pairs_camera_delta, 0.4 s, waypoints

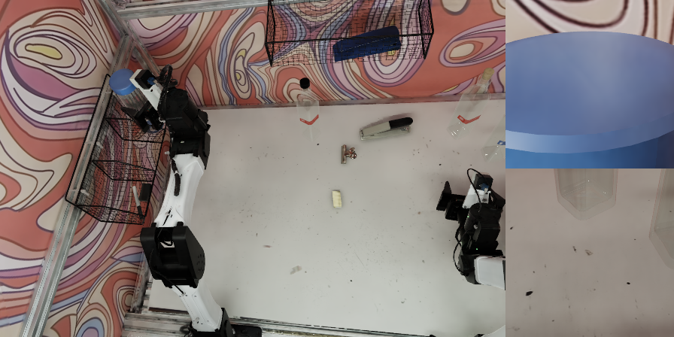R 556 52 961, 29 -67 68, 95 13 -28, 93. L -285 -178 911, -86 -39 32, 49 -80 34, 93. Camera 1064, -21 -44 -88

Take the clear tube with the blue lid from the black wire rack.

R: position x=+0 y=+0 z=+0 | L: position x=-13 y=-10 z=-5 rotation rx=+1.6 ry=-0.2 rz=+0.3 grip=-1
